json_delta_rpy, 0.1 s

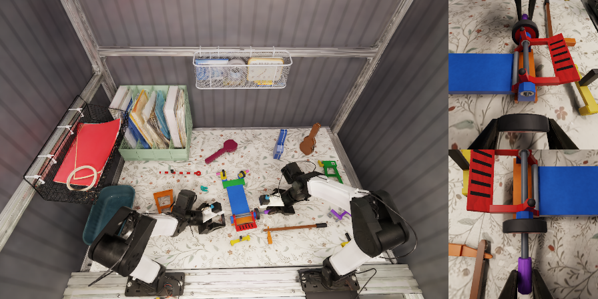R 243 -130 53, -8 53 -84, 99 16 0, 13. L 214 75 40, 13 -85 -51, -99 -15 0, 47. Camera -107 67 894, 63 -1 -78, -2 -100 0

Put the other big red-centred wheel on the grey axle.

{"right": {"grip": 0.00}, "left": {"grip": 0.03}}
